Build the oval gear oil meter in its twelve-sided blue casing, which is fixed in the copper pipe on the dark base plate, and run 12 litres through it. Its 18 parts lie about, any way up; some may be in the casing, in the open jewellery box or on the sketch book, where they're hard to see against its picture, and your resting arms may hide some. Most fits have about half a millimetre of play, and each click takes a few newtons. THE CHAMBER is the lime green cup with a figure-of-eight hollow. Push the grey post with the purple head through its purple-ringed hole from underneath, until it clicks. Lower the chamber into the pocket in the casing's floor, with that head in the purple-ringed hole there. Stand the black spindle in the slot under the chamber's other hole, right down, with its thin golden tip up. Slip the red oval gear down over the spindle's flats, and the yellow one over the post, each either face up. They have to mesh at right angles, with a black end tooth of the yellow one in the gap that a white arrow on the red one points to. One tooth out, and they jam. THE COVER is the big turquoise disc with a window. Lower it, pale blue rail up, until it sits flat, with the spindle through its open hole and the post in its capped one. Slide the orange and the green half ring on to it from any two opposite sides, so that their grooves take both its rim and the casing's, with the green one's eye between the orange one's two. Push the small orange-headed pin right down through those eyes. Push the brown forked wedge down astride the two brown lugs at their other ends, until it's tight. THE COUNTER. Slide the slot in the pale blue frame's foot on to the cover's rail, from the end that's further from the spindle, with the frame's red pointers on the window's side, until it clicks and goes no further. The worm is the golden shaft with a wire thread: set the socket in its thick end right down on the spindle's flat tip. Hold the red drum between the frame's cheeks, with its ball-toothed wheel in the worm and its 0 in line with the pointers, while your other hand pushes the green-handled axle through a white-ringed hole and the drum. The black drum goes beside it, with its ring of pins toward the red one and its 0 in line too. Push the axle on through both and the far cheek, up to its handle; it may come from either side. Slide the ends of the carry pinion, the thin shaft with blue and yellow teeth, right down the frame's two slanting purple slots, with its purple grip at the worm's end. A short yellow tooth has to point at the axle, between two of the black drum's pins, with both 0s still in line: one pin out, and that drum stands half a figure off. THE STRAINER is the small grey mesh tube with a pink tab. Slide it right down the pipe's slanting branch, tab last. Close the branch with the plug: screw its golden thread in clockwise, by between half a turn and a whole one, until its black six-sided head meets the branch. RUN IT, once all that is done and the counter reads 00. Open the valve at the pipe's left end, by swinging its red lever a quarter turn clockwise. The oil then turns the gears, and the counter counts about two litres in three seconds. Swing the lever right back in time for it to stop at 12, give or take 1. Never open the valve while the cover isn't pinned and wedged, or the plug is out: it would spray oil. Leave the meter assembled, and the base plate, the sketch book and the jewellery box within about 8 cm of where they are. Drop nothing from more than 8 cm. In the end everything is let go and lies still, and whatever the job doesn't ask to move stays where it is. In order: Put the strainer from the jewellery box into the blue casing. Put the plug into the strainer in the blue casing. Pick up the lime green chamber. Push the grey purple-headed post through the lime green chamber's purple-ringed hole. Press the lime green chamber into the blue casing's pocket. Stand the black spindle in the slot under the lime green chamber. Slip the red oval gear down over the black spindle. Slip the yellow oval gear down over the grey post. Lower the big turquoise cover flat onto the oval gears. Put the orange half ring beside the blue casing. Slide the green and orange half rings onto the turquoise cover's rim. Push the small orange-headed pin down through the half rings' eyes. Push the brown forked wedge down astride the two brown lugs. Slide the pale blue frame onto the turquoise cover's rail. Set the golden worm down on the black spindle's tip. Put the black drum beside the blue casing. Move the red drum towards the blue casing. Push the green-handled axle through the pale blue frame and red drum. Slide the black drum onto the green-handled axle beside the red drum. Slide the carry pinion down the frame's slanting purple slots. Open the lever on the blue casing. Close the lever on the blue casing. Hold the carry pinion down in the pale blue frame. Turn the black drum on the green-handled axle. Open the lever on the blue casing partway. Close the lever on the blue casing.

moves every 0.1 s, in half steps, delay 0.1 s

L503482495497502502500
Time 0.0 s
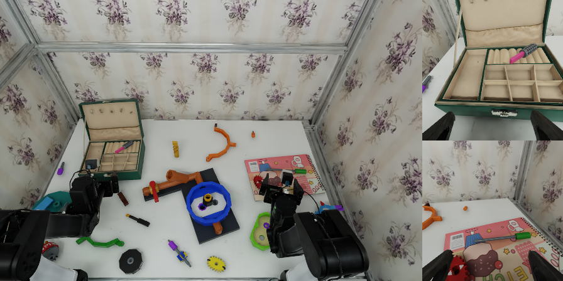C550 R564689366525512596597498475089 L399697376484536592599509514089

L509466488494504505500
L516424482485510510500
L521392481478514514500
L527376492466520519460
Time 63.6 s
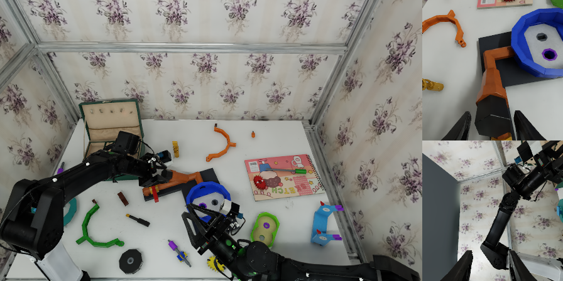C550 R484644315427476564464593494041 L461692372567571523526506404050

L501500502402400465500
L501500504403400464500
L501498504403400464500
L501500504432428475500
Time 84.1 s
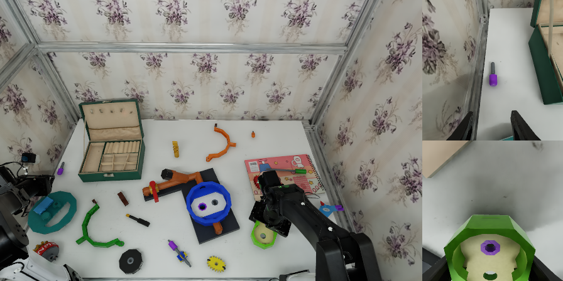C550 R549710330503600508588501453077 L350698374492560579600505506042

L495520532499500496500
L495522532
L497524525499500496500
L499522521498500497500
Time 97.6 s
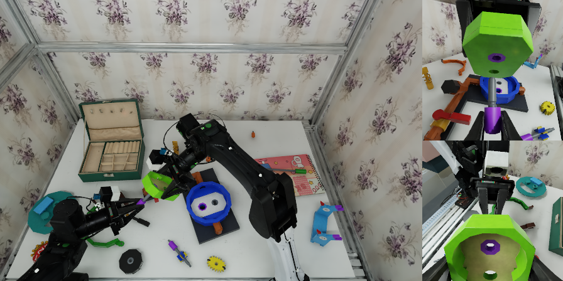C550 R460662341426553460454504589077 L448673335588509546547490412017

L501474502514502499490
L500478503510500500490
L500484503507500499490
L500488503
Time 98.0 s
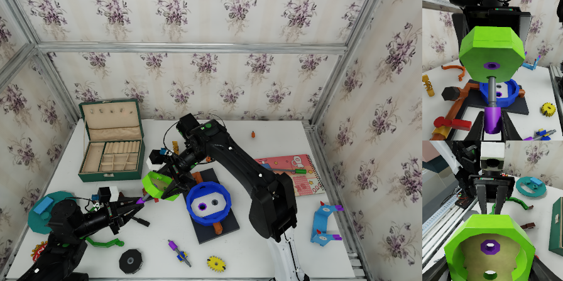C550 R460662341426553460454504589077 L449671334589506545545494411017

L498490504
L498492504
L500496503
hold
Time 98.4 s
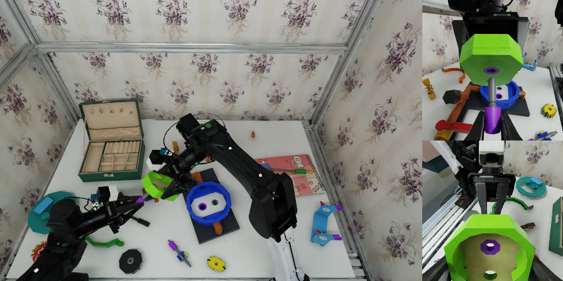C550 R460662341426553460454504589077 L449670335589504545545496411017

hold
hold
hold
hold
L498504501
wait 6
L505500503
L509498505
L513496507501500502490
L512494506
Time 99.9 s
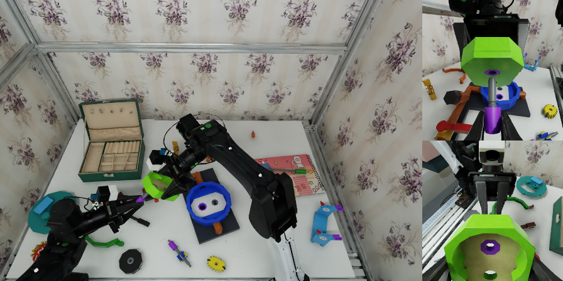C550 R460662341426554460454504589077 L449669335589504545545496411017

L508492504
L504496502
L504496502
L504496502
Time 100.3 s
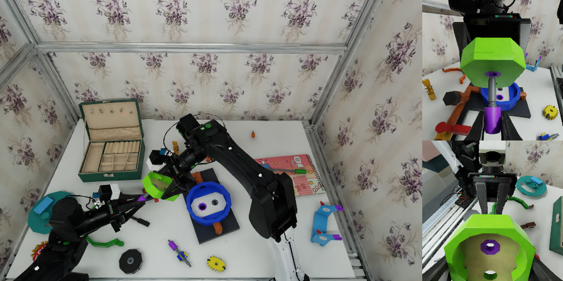C550 R460662341426554460454504589077 L450669336589505545546496411017

L504496502
L503496500
hold
hold
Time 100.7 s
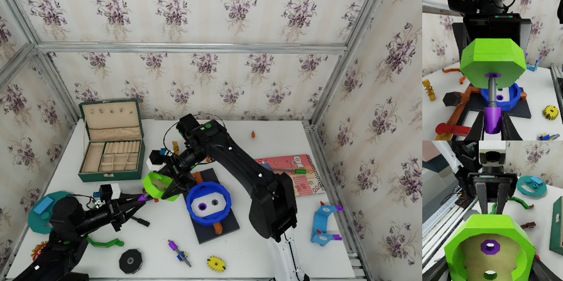C550 R460662341426554460454504589077 L450669336589505545545496411017

hold
L503498500
hold
L504498502
L504496502
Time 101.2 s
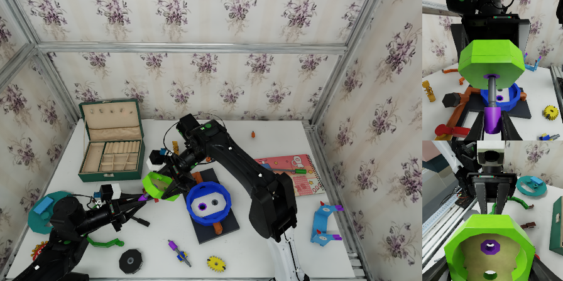C550 R460662341426554460454504589077 L451669336589505545545497411017

L505496503
L505496503
L502498503
L502498503
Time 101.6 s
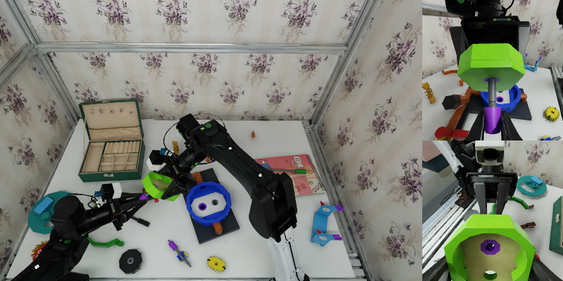C550 R460662341426554460454504589077 L451668336589505545545498411017

L507496505
L511492504
L512492506
L511490507
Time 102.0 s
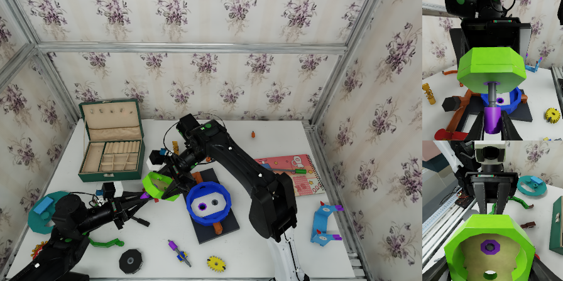C550 R460662341426554460455504589077 L452667337589505545545498411017

L512490509
L512490509
L512490509
L512490509
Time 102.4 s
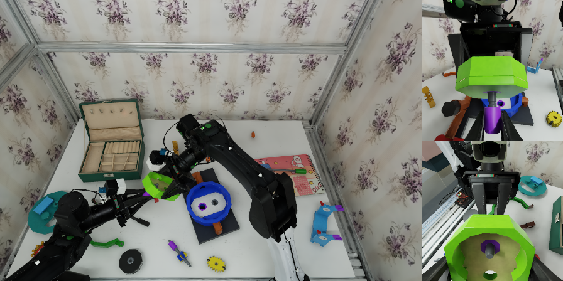C550 R460662341426554460455504589077 L454666338589505545545498411017

L511490507
L511490507
L511490507
L511490507
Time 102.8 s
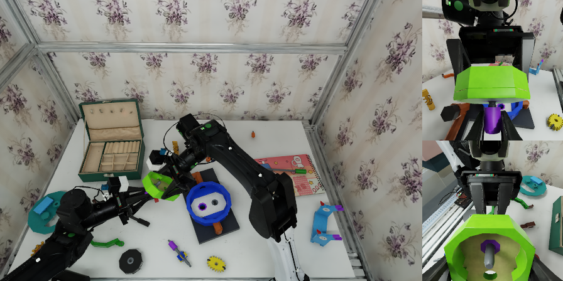C550 R460662341426554460455504589077 L456664339589505545545498411017

L509492505
L505496503
L504496502
L503496500
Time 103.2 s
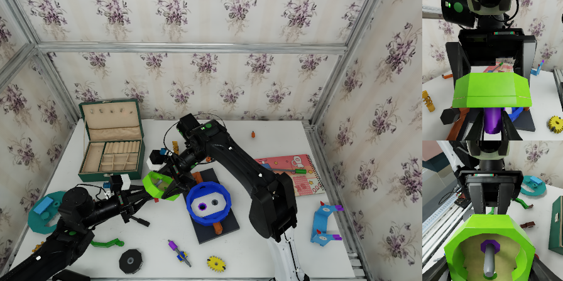C550 R460662341426554460455504589077 L457663340589505546546498411017

L503496500
L503496500
L503496500
L503496500
L503496500
L502496499
R498500497
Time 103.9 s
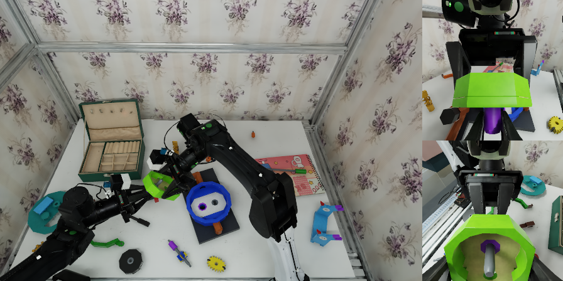C550 R460662342426554460455504589077 L457663340589506546546497411017

R498500497 L500500500
R498500497
R498500497
R498500497
L501498502
R498498497 L502496503502500499490
R496504495 L502490503505500496490
R495508494499498498490 L504482502508502497490
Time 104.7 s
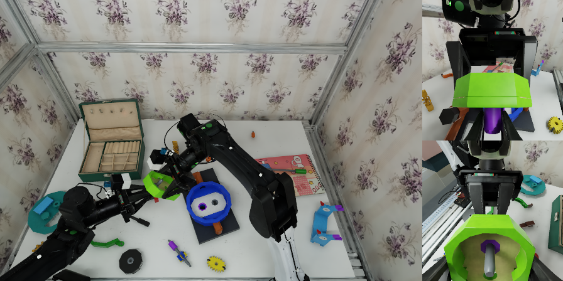C550 R461662342426554460455504589077 L457664340589506545546497411017

R493510491 L503476500509502495490
R493508491498496497490 L503472500512502496490
R490512487498496497490 L503466500513502495490
R489516486496496495490 L503460500516502495490
R486520483496494495490 L503454500518502494490
R486520483496494495490 L504452499521502494490
R484524480495494494490 L504446499522502493490
R483528478494494492490 L506440501525502493490
R480532475494492492490 L506434501527502492490
R480534475494492492490 L506432501527502492490
R480534475494492492490 L506432501527502492490
R480534475494492492490 L506432501527502492490
R480534475494492492490 L506432501527502492490
R480534475494492492490 L506432501527502492490
R480534475494492492490 L506432501527502492490
R480534475494492492490 L506434501527502492490
R480534475494492492490 L506434501527502492490
R480532475494492492490 L506432501527502492490
R489520486496496495490 L503462500516500495490
R496508495499498498490 L500486500506500498490
R501500502500500500490 L498504501500500500490
R501500502 L498504501498500501490
L498504501498500501516
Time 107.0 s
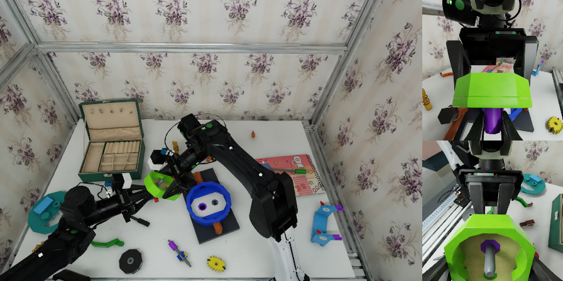C550 R461663342426554461455504589077 L458664340589506545545495411017

L497502500500498500516
L497504500500500500514
R502500506 L497506500
R502500506 L497506500
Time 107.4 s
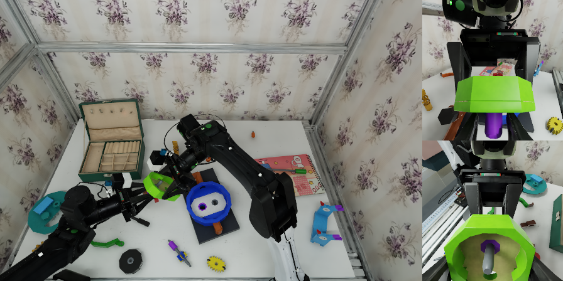C550 R461663342426555460455504589077 L458664340589506545545495411032

R502498506 L497504500
R502498506 L485504491
R502498506 L476504486
R502500506 L470504481
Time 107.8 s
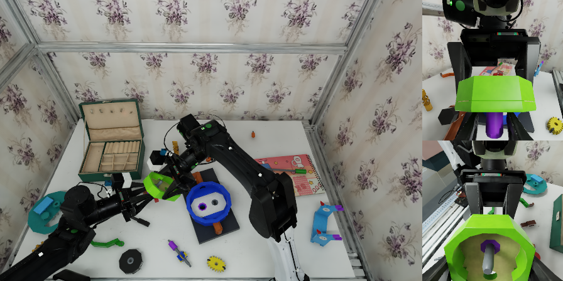C550 R461663341426555460455504589077 L457663341589505545546496411032

R502500506 L480514480495502504500
R501500504 L484528480491504505500
L486534483487504505500
L482534484488502504500
